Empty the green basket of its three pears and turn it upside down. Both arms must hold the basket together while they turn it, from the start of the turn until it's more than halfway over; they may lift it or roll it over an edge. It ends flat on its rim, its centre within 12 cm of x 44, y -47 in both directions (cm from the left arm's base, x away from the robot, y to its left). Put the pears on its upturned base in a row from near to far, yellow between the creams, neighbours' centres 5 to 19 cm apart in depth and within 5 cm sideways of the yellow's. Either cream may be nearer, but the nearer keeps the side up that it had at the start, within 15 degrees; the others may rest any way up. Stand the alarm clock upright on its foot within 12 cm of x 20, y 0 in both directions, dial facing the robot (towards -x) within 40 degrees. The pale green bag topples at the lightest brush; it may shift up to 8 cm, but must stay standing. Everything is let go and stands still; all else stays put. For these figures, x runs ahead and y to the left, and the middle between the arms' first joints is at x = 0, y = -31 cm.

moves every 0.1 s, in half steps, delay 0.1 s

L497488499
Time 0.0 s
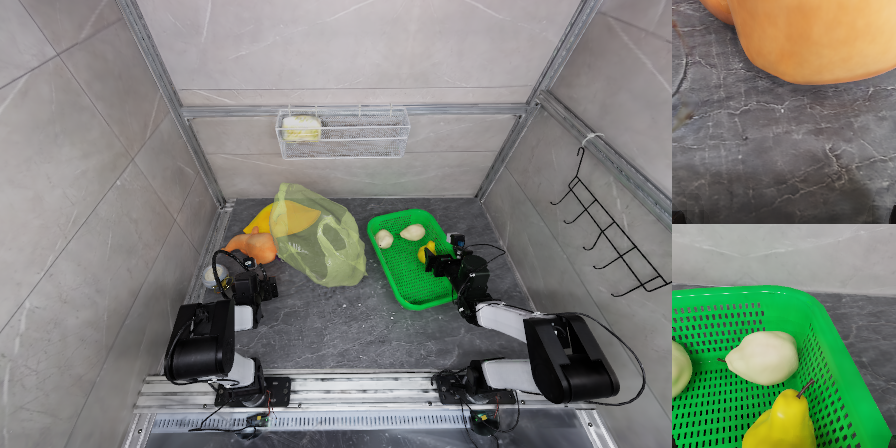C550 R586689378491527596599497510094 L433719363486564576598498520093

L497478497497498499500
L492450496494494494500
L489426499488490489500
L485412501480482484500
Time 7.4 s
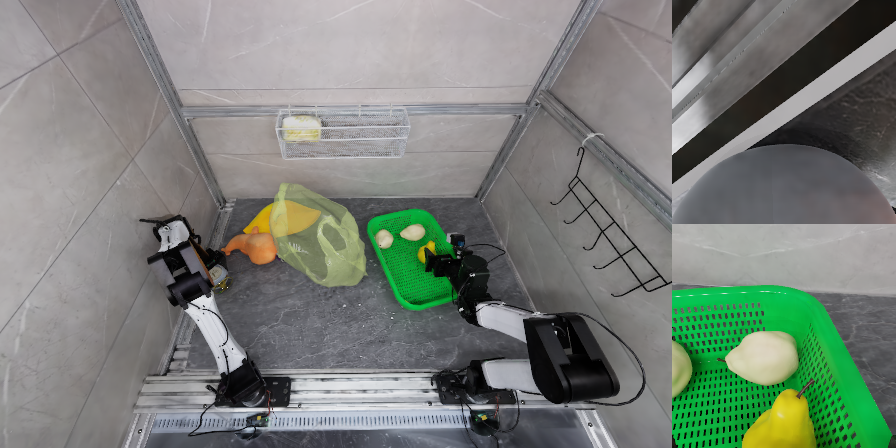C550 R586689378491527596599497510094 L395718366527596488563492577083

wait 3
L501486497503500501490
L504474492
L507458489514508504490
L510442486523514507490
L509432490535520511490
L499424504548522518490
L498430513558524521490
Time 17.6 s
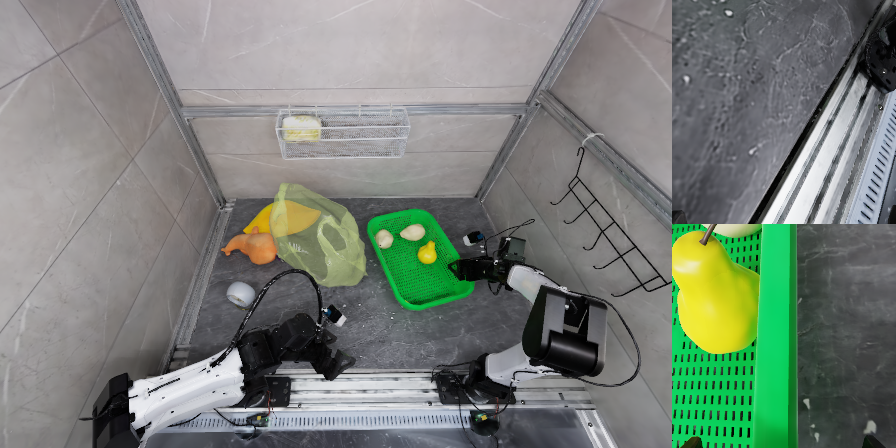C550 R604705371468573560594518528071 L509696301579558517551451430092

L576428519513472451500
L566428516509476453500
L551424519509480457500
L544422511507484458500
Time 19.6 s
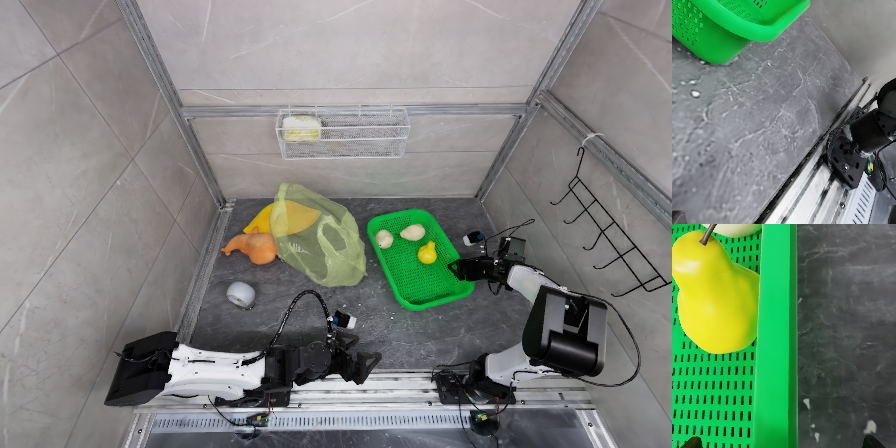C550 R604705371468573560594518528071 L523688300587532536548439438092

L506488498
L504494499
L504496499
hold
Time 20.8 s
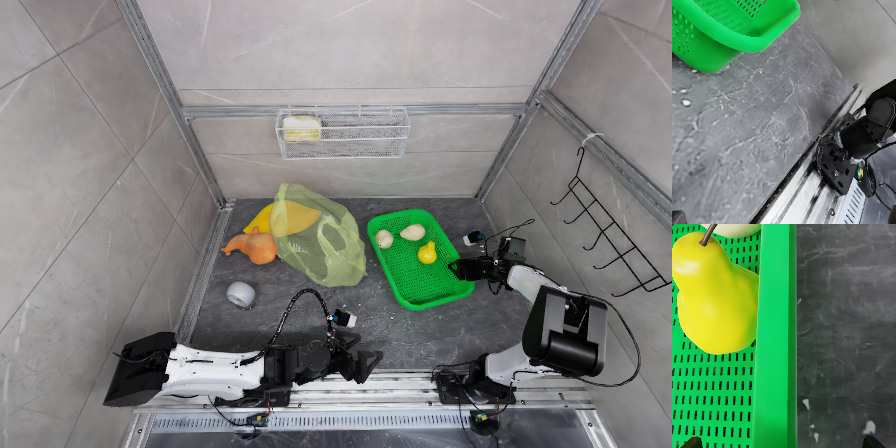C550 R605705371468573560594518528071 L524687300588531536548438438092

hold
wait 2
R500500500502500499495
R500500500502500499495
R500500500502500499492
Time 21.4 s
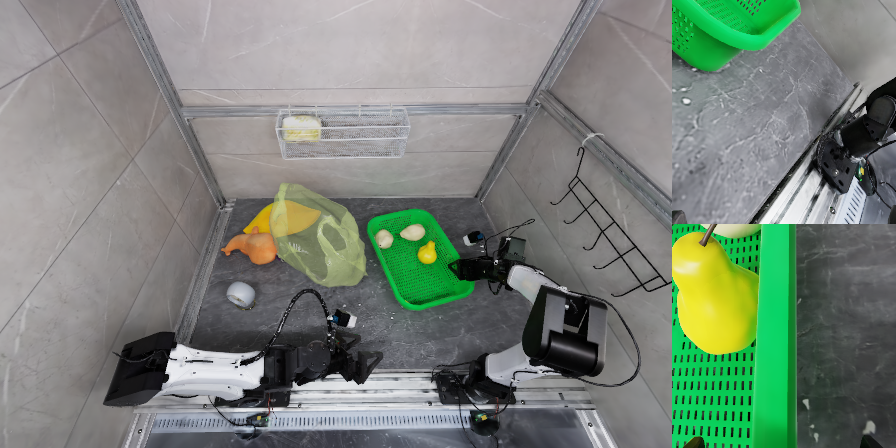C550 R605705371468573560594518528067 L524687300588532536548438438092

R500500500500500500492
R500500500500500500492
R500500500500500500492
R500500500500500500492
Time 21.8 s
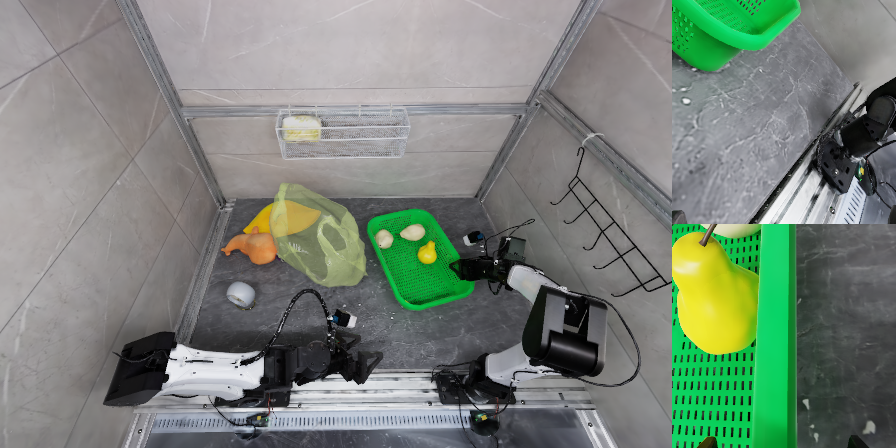C550 R605705371468573560594518528055 L524687300588532536548438438092

R500500500500500500492
R500500500500500500492
R500500500500500500492
R500500500500500500492
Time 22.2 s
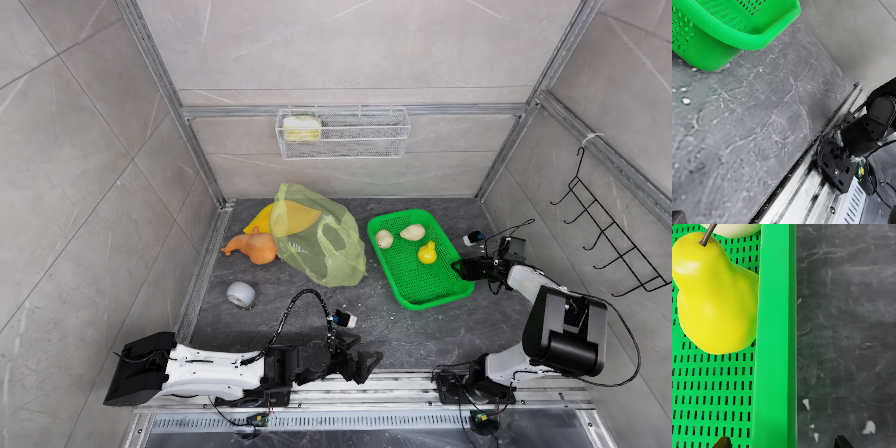C550 R605705371468573560594518528043 L524687300588532536548438438092

R500500500500500500492
R500500500500500500492
R500500500500500500492
R500500500500500500492
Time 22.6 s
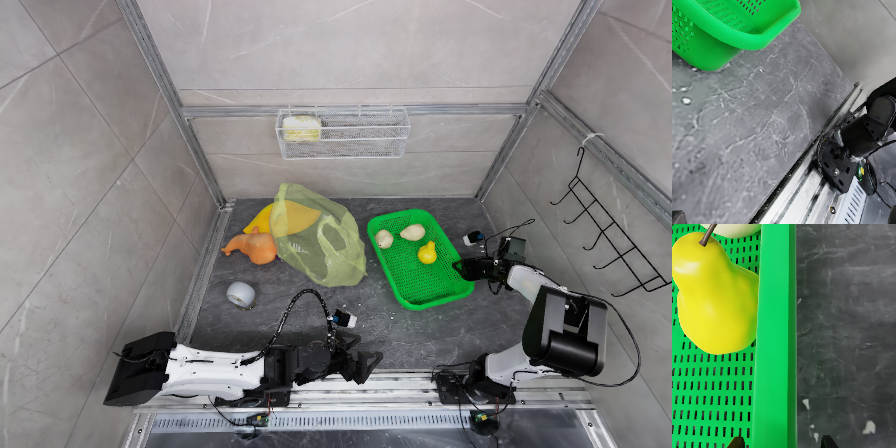C550 R605705371468573560594518528031 L524687300588532536548438438092

R500500500500500500492
R500500500500500500492
R500500500500500500492
R500500500500500500492
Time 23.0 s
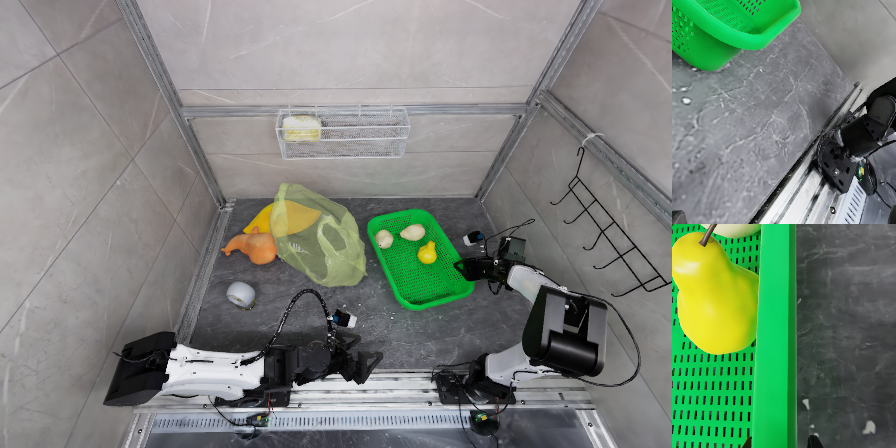C550 R605705371468573560594518528020 L524687300588532536548438438092

R500500500500500500492
R500502500499500498493
R500502500499500498495
R500502500499500498495
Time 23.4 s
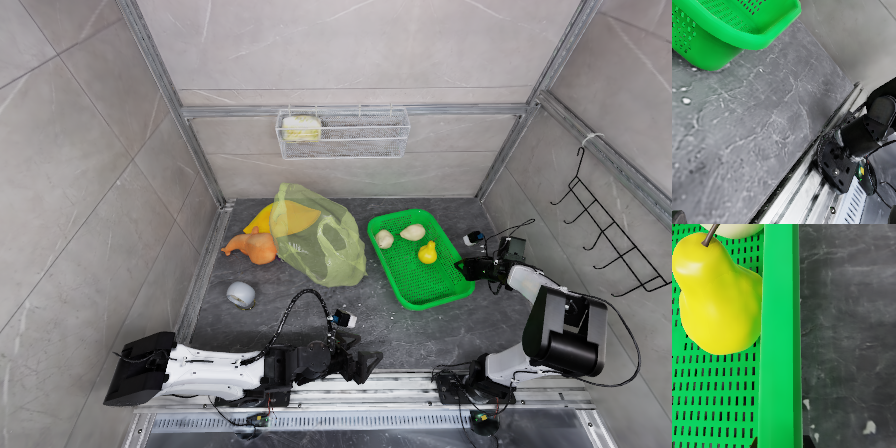C550 R605705371468573560594518527016 L524687300588532536548438438092

R502502499501500497506
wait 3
R504502499501504497500
R503500497501508497500
R506502494499516498500
R508500493500522500500
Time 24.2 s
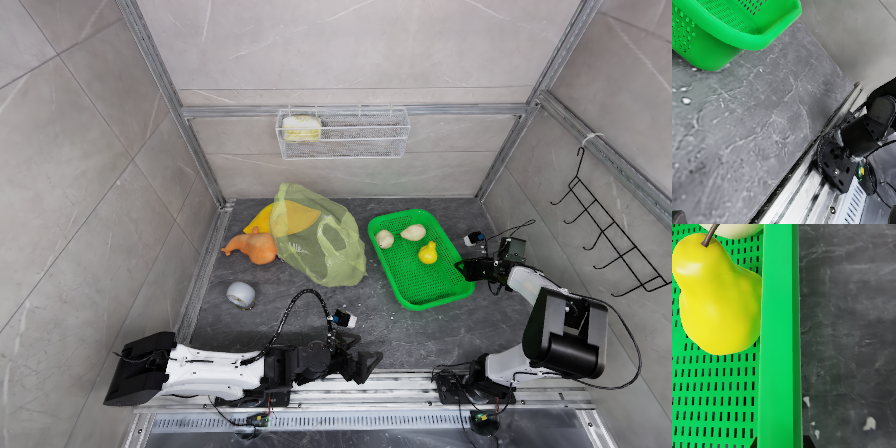C550 R605705370470573561595518525016 L524687300588532536548438438092

R510500492500534500500
R516500492502542499500
R521500493502548499500
R525500494502552499500
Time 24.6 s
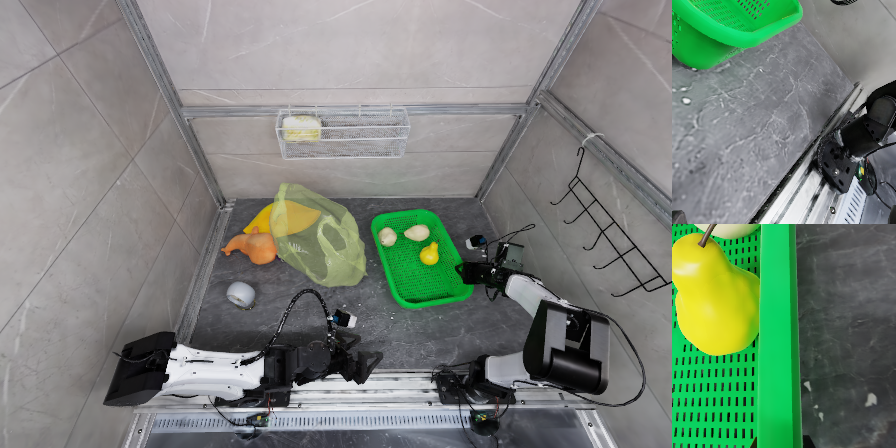C550 R604705367479573564598518511016 L524687300588532536548438438092

R525498500501542497500
R527498499501542497500
R528500497499544498500
R526500496500540500500
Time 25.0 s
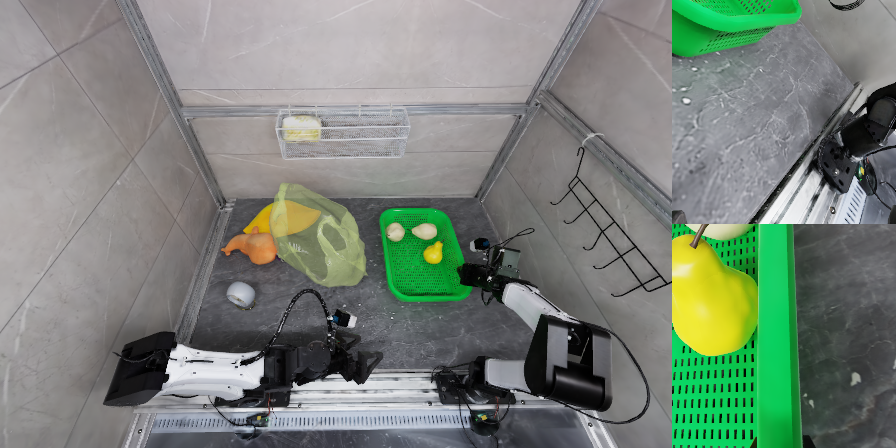C550 R606705366491574567598518494016 L524687300588532536548438438092

R526500496500540500500
R525502494500540500500
R521502495501534497500
R520502496499528498500
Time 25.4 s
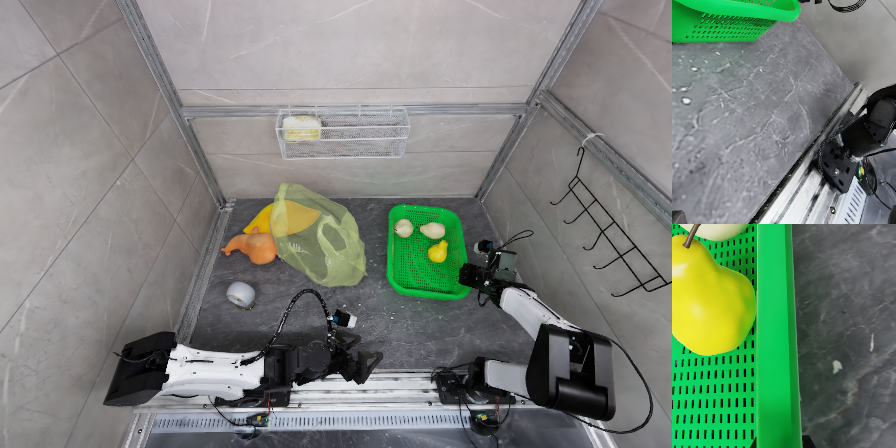C550 R607704365501574568596518480016 L524687300588532536548438438092

R518502498499522498500
R517504501499516498500
R515504499499512498500
R513504500499510498500
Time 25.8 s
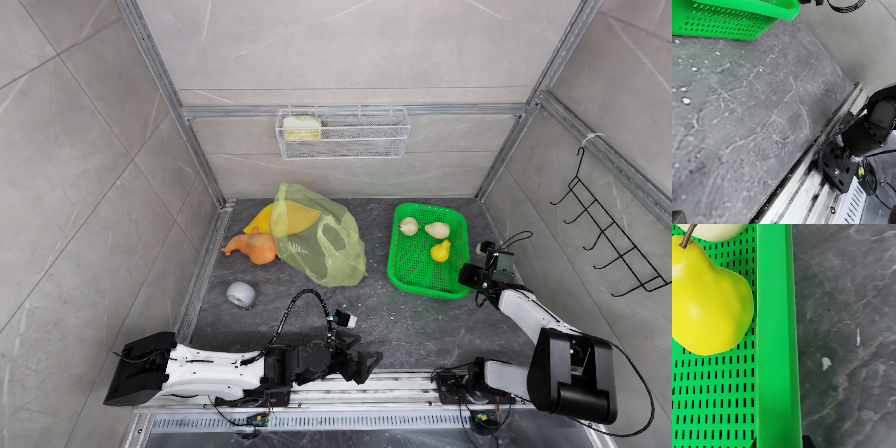C550 R608704365505574568595518475016 L524687300588532536548438438092

R510504499499508498500
R508504499499508498500
R506504500
R504504499
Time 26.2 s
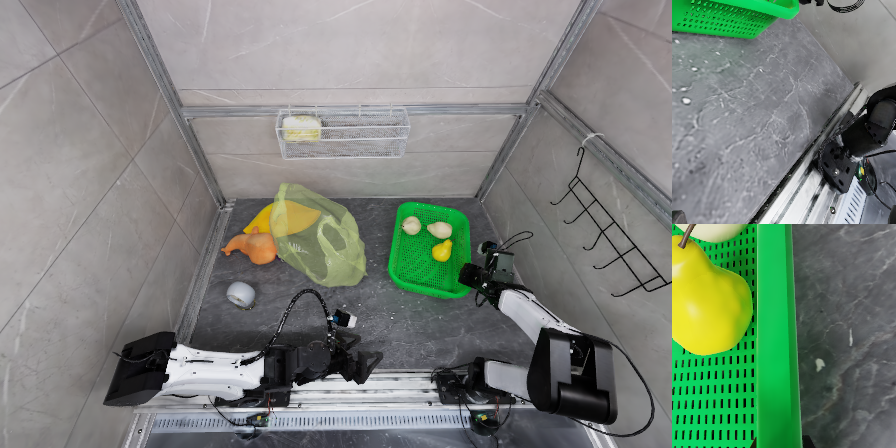C550 R609704365507573568594517471016 L524687300588532536548438438092

R502504499
R502504499
R499504498
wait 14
R499502498498498501540
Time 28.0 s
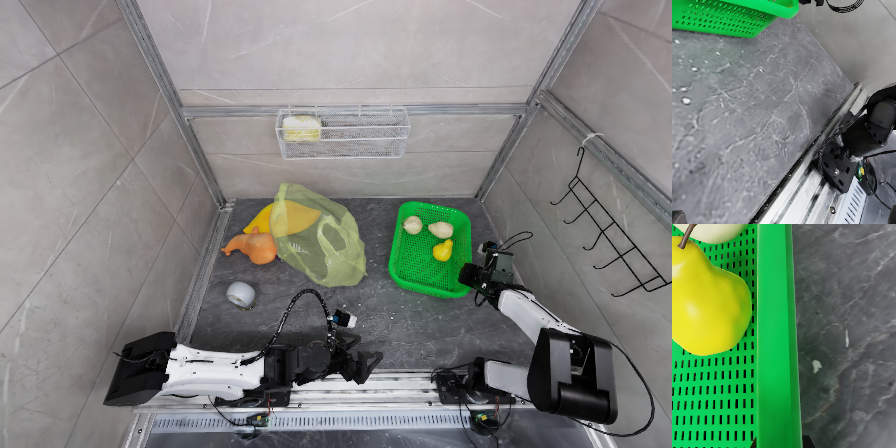C550 R610705365509573567594516470024 L524687300588532536548438438092

R499502498498498501540
R494498502501498504540
R490496501503496508536
R490496501503496508527
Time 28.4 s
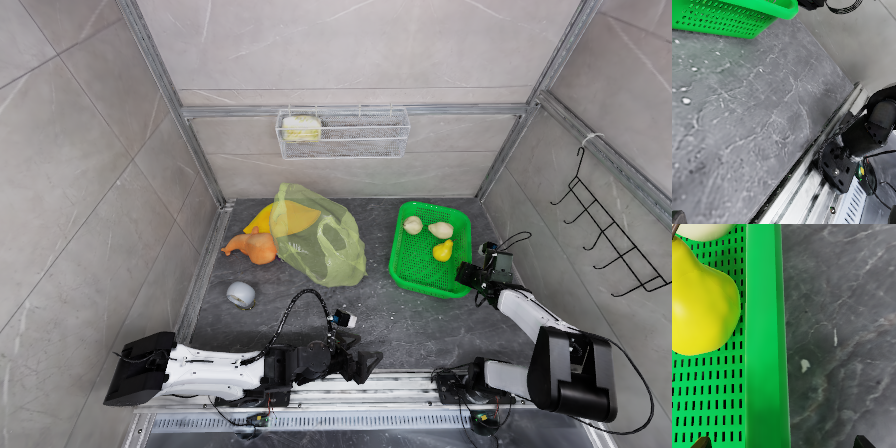C550 R611705364511574566594513469080 L524687300588532536548438438092

R490496501502496506510
R491496503502496506500
R492496503
R496496501
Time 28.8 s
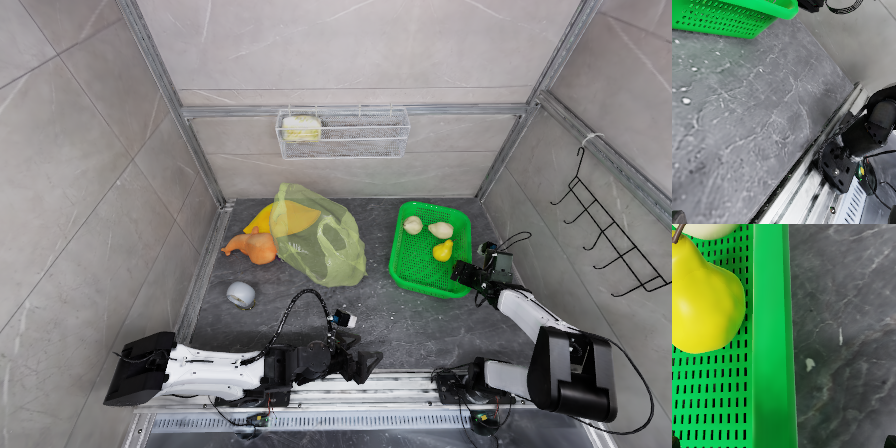C550 R610705365508574567594516471090 L524687300588532536548438438092

R497486492
R499478484
R498454463500504500500
R499438446
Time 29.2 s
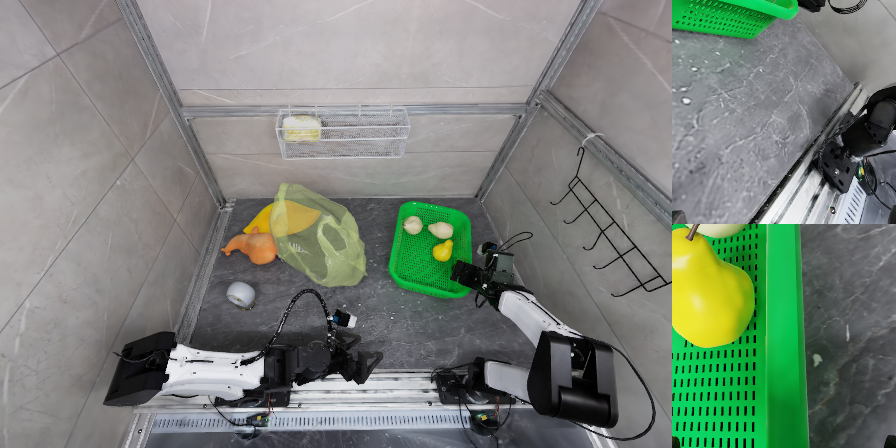C550 R609702363507573568595516472090 L524687300588532536548438438092

R494432443494514500500
R492434450489524499500
R484452489483536499500
R476472517478546497500
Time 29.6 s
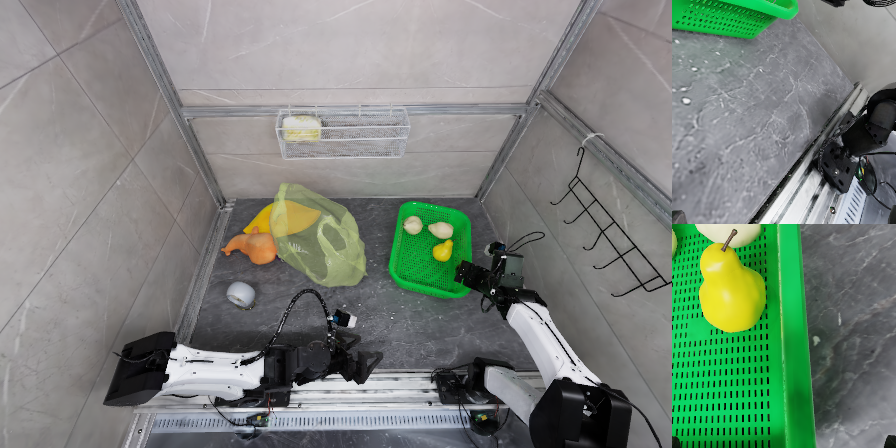C550 R605691357510573567593517467090 L524687300588532536548438438092

R479490545477554495500
R486496558481560494500
R501496546489554491500
R501486552492554490500
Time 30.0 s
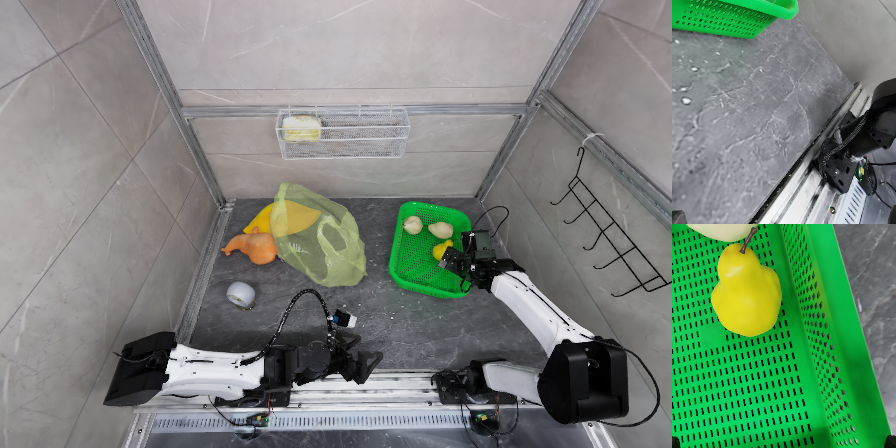C550 R597692366521582553585511449090 L524687300588532536548438438092

R496484558492554490500
R493486555492546490500
R489496550490546491500
R494502538490544489500
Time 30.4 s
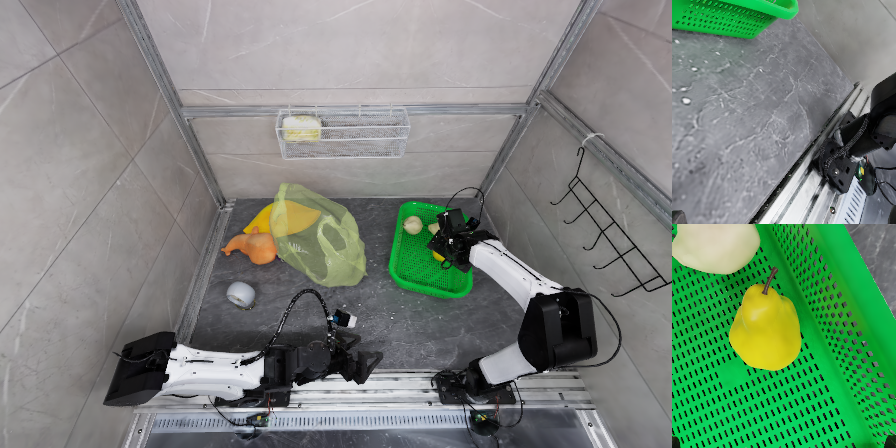C550 R593691376532584544574507433090 L524687300588532536548438438092

R493504540490542489500
R495512529490538489500
R501514516490532489500
R506512511492528488500
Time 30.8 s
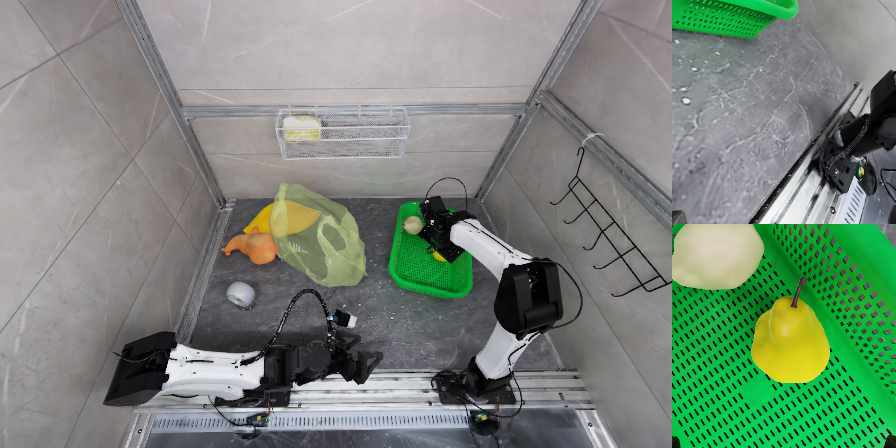C550 R590693384538586534561504421090 L524687300588532536548438438092

R506510506492522488500
R506506506494518487500
R508504504494514487500
R508506504494514487500
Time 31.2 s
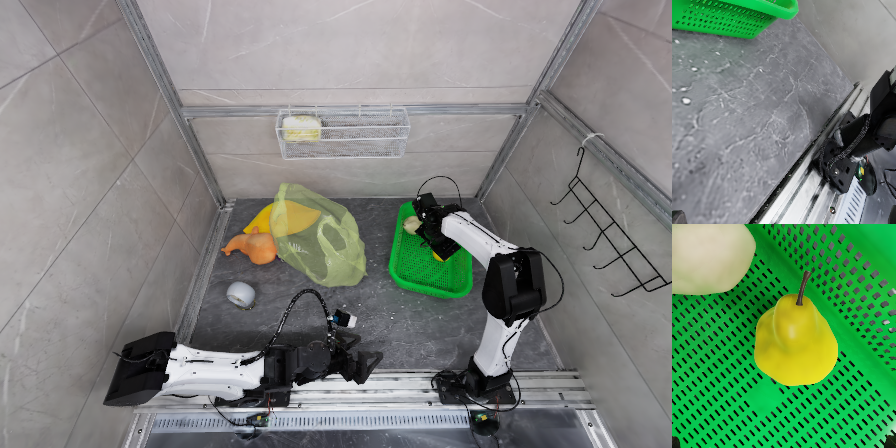C550 R589695386541587528555502416090 L524687300588532536548438437092

R508508504494512487500
R506510506494512487500
R507508502496510487500
R508502499496506487500
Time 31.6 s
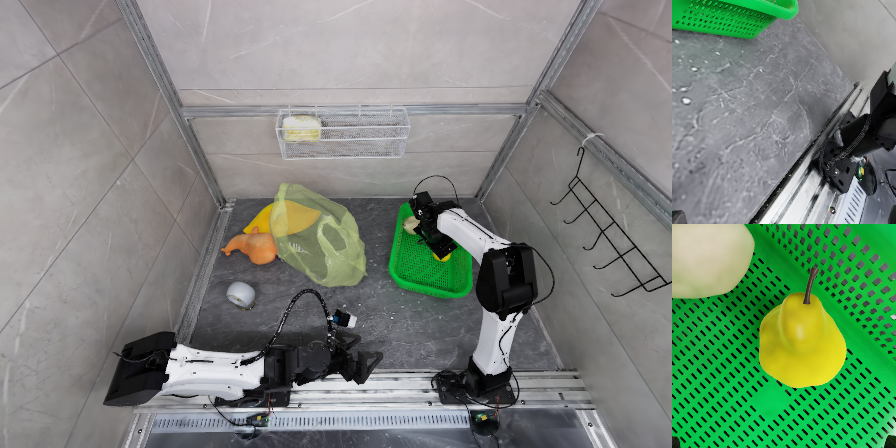C550 R588697388542587525551501414090 L524687300588532536548438437092

R509498497497504486500
R512496498498504488500
R512496498498504488500
R510498499498502488500
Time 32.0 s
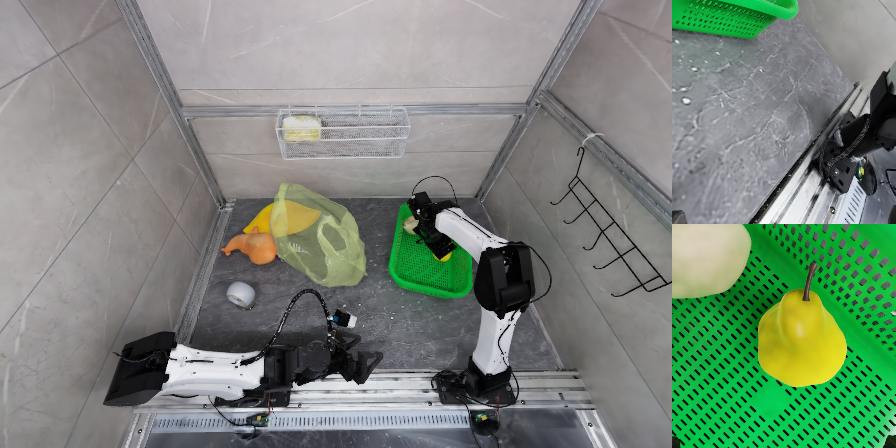C550 R588697388543587524549500413090 L524687300588532536548438437092

R508498499496502489500
R506500498497500492500
R504500499
R503500497
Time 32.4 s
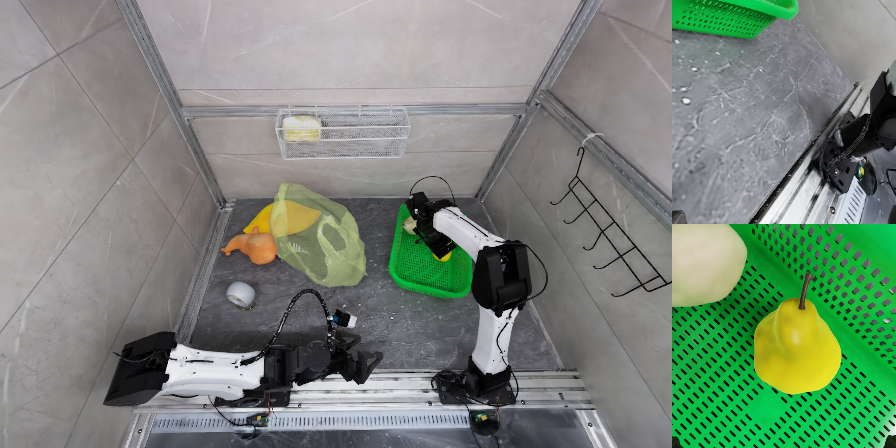C550 R589697388547585523549497413090 L524687300588532536548438437092

R503500497
hold
hold
R513518500
R524536502
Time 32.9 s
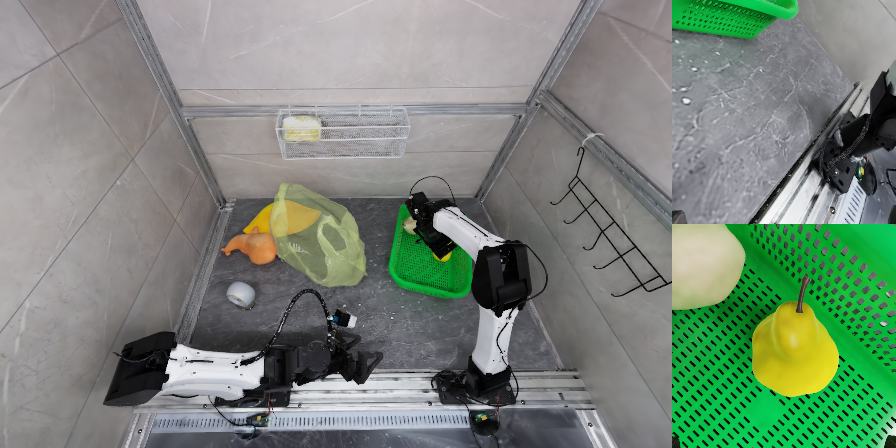C550 R589697388548585523549496413090 L524687300588532536548438437092

R536554507
R542558518
R533542523505500503500
R524538528506498504500
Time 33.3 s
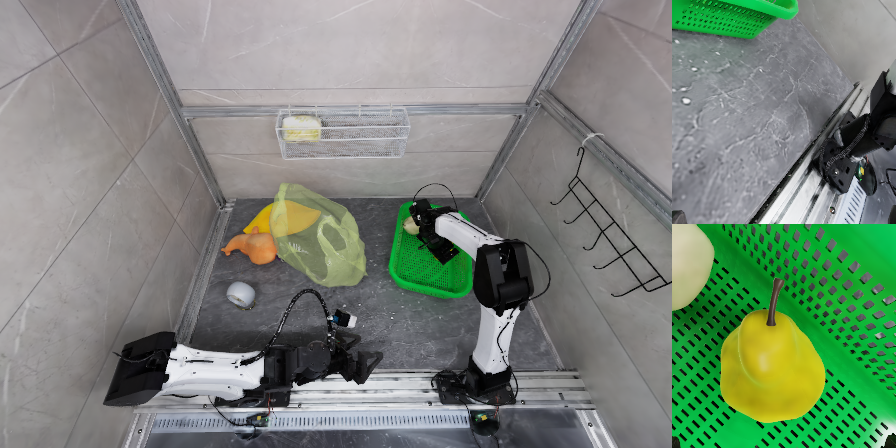C550 R595705387549585521548494412090 L524687300588532536548438437092

R517540526505496503500
R518546521
R518544517
R516538516
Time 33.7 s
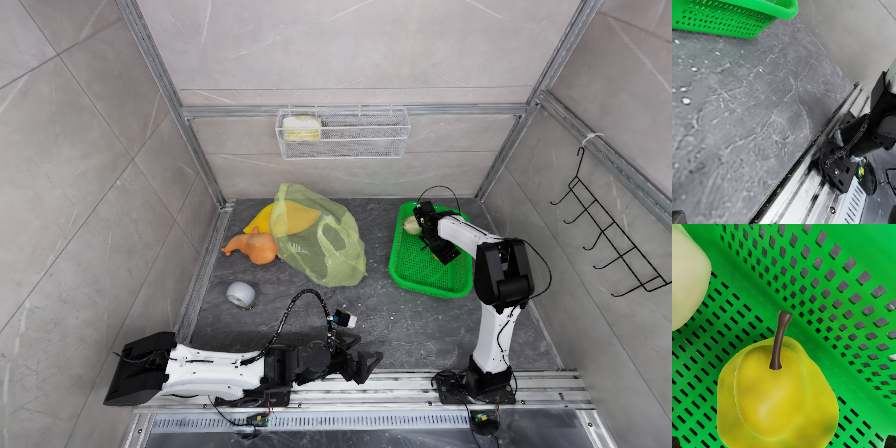C550 R597710389549584522549495413090 L524687300588532536548438437092

R511530515
R511528513
R510530511
R511532509
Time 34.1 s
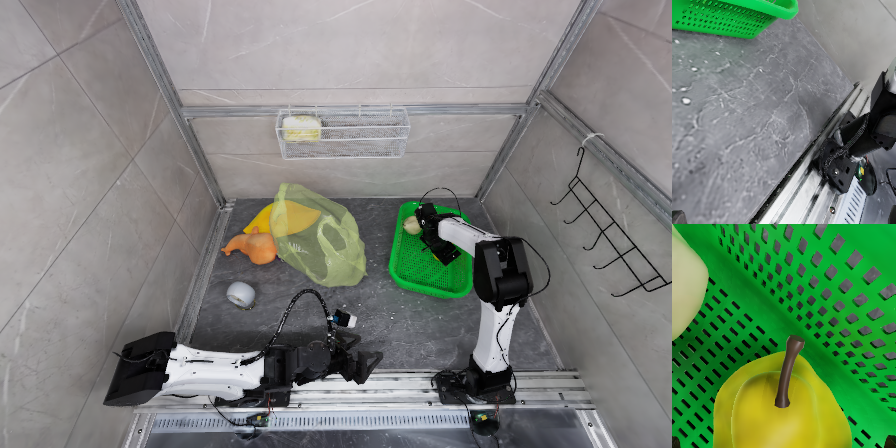C550 R599712391549584523549496413090 L524687300588532536548438437092

R511532509
R509526508
R506520506
R504516505
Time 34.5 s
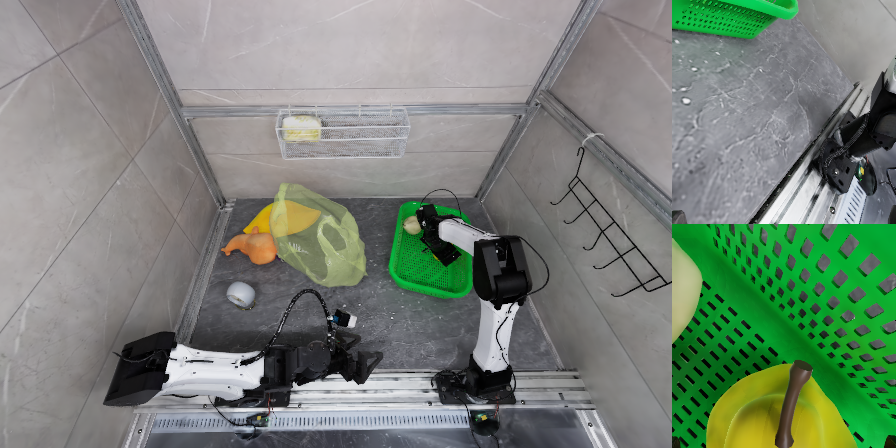C550 R600714391549584523549496413090 L524687300588532536548438437092

R503516503
R503516501
R503516501
R500512500
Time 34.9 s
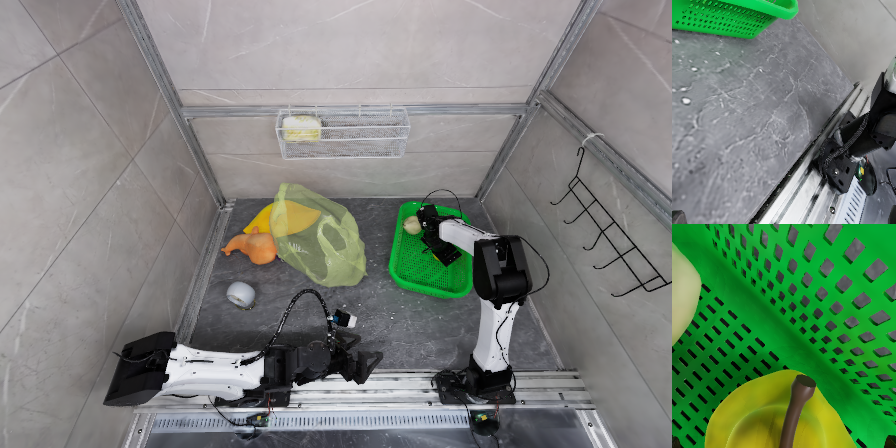C550 R601715392549584523549496413090 L524687300588532536548438437092

R496506501
hold
hold
hold
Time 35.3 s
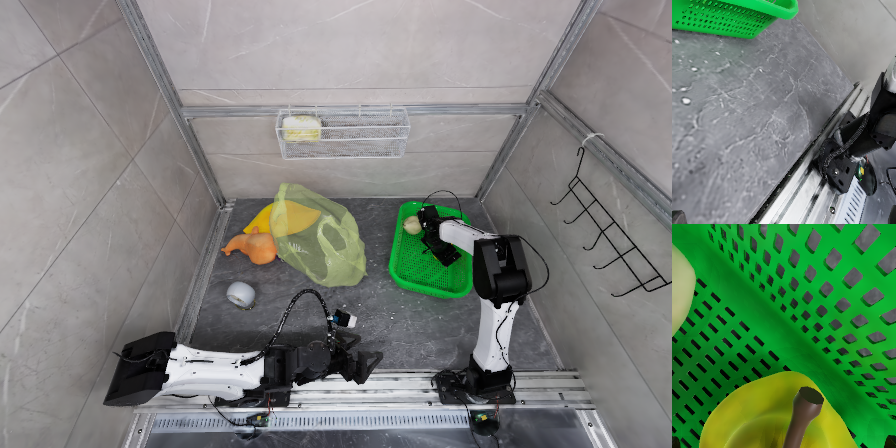C550 R600716392548585523549496413090 L524687300588532536548438437092

hold
R500498500500500500495
R500498500500500500495
R500498500500500500492
R500498500500500500492
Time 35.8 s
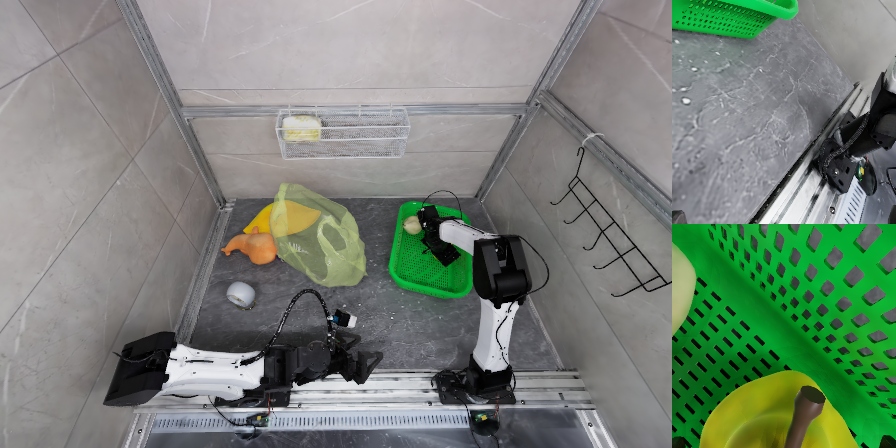C550 R600716392548585523549496413084 L524687300588532536548438437092

R500498500500500500492
R500498500500500500492
R500498500500500500492
R500498500500500500492
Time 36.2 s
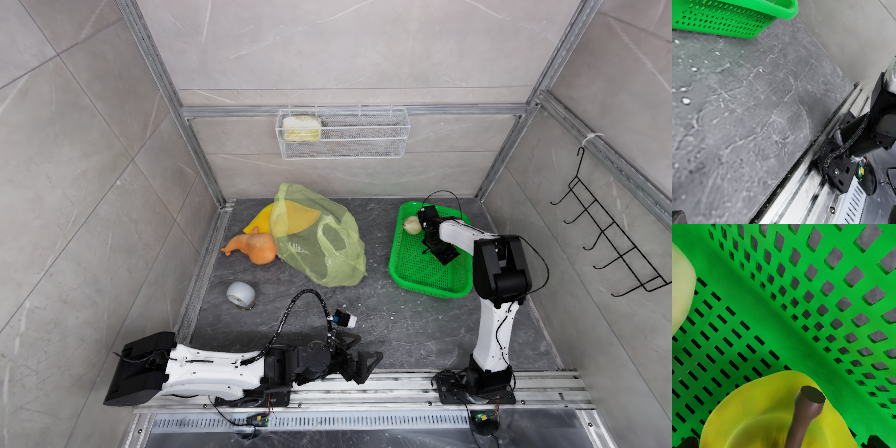C550 R600716392548585523549496413071 L524687300588532536548438437092

R500498500500500500492
R500498500500500500492
R500498500500500500492
R500498500500500500492
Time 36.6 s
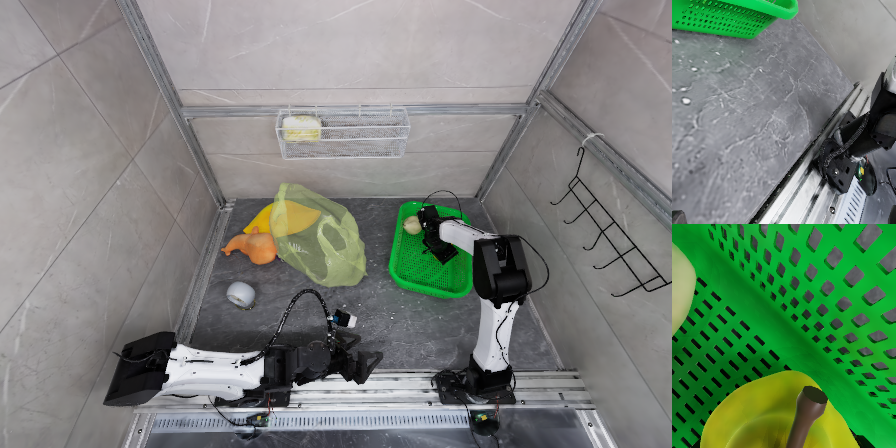C550 R600716392548585523549496413060 L524687300588532536548438437092

R500498500500500500492
R500498500500500500492
R500498500500500500492
R500498500500500500495
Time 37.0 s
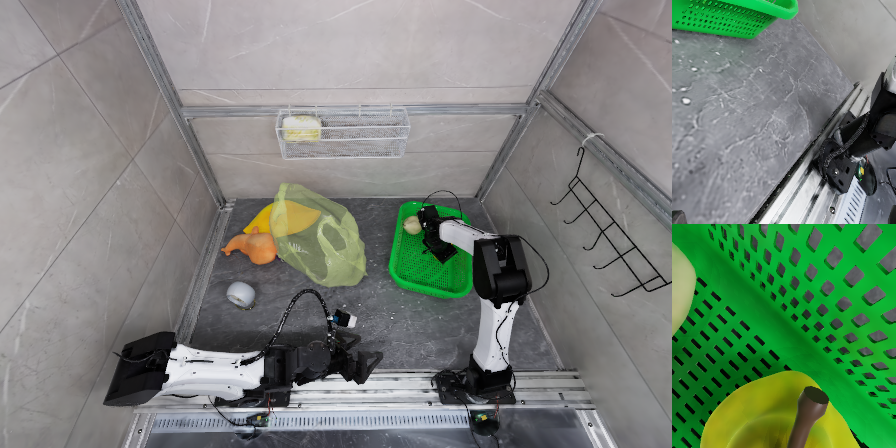C550 R600716392548585523549496413056 L524687300588532536548438437092

R500498500500500500495
R500498500500500500506
hold
hold
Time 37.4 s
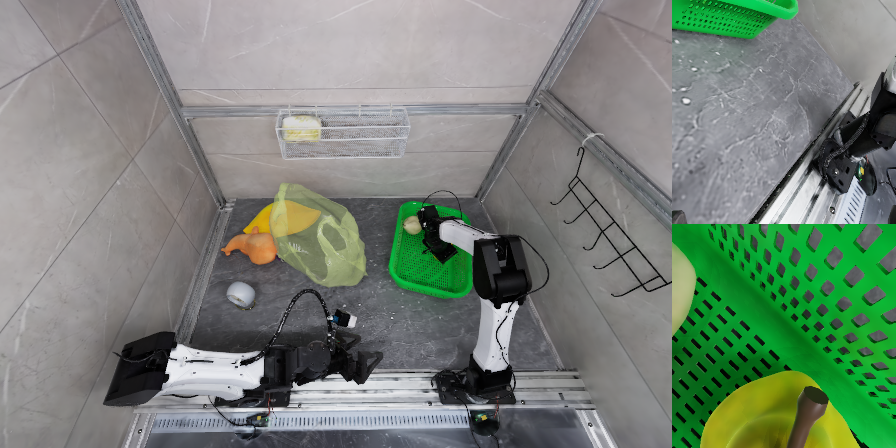C550 R600716392548585523549496413056 L524687300588532536548438437092

hold
R499484503
R501472502
R499434504
R499400504
R503366503504496501500
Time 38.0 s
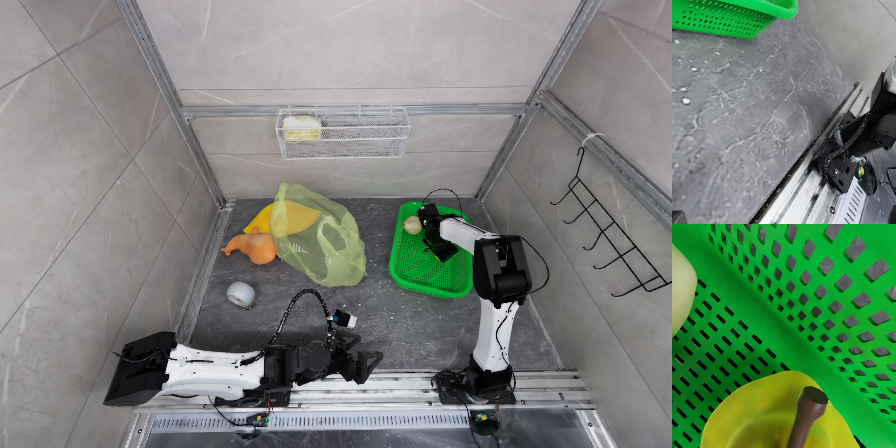C550 R600712392548585522549494413056 L524687300588532536548438437092

R509348497504490501500
R535362492503480501500
R562388490500470500500
R585434490497466499500
